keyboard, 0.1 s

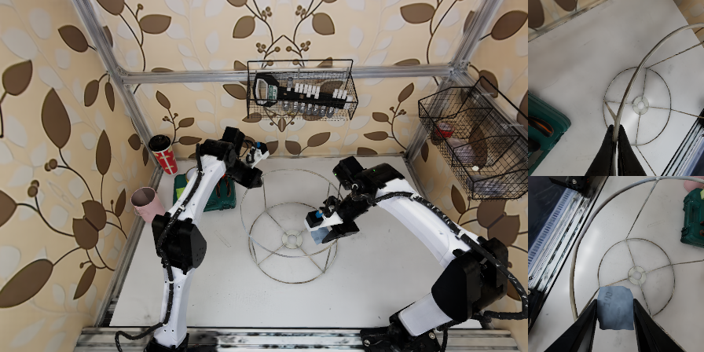R 135 671 369, -53 84 -11, -35 -10 93, 44. L -47 680 562, 49 84 21, 71 -24 -66, 4. Camera 879, -3 75 66, 100 4 0

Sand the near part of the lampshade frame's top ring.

R> r7 s1 x44 L> x4
